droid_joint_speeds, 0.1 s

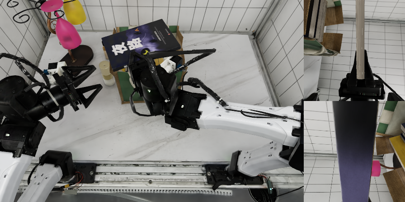R joints 68 84 62 15 45 91, 272 51 321, 92 39 -7, -4 -9 -99, 12. L joints -5 28 34 -10 47 -91, 201 161 310, 61 -79 -5, 7 -1 100, 73. Camera -118 0 752, 49 0 -87, 1 -100 0

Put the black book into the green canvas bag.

[0.00, -0.01, -0.03, 0.02, -0.05, -0.01, 1.00, 0.17, 0.49, 0.20, 0.24, 0.14, 0.05, 0.33]
